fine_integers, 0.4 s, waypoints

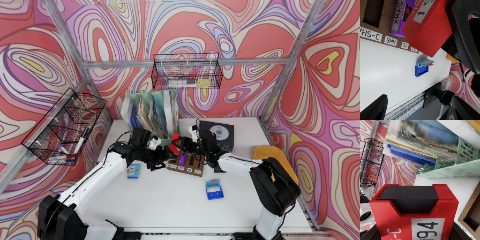R 382 43 184, 41 87 -26, 26 -39 -88, 66. L 275 81 204, 17 -69 -70, 10 -69 71, 80. Camera -89 3 843, 70 3 -71, 1 -100 -3
38236,4315,18419,-18784,216,-5981,6579,27549,8060,20409,23401,2051,1539,8044

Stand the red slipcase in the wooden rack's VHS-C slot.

39620,543,14470,-18917,3776,-3089,2440,32346,5931,17795,24777,-2796,8866,8134
